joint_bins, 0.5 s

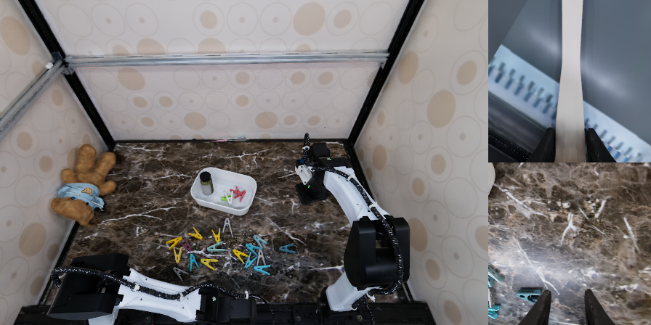R joints 4 92 74 -58 -2 -12, 336 -276 141, 23 5 -97, 27 -96 1, 35. L joints -92 102 53 -29 17 53, -55 -24 19, -29 -20 -94, -55 83 0, 31. Camera -123 -63 883, 64 0 -77, -1 -100 0

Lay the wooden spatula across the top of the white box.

128 129 129 127 128 129 97 128 126 128 126 128 128 68
